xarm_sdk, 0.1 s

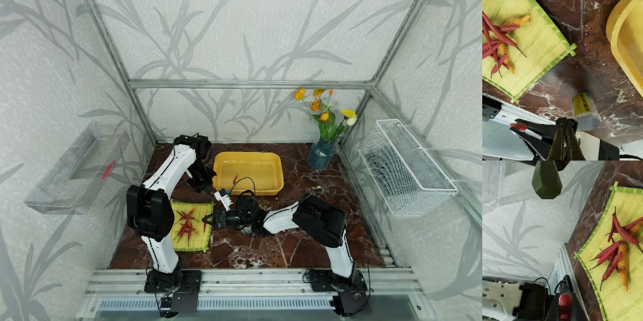R 189 192 131, -1 99 -16, 38 -14 -91, 9. L 285 188 181, -16 -18 -97, 69 -72 3, 2. Camera -128 59 868, 64 -1 -76, 0 -100 0
right.set_servo_cartesian([189.1, 192.4, 130.8, -99.8, -22.0, 4.3])
right.set_gripper_position(78)
left.set_servo_cartesian([285.2, 188.4, 180.9, 178.5, 13.8, 43.6])
left.set_gripper_position(20)

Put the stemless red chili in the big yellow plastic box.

right.set_servo_cartesian([190.0, 192.1, 138.9, -98.9, -22.9, 3.6])
right.set_gripper_position(55)
left.set_servo_cartesian([276.0, 194.4, 181.8, 180.6, 15.2, 42.5])
left.set_gripper_position(0)
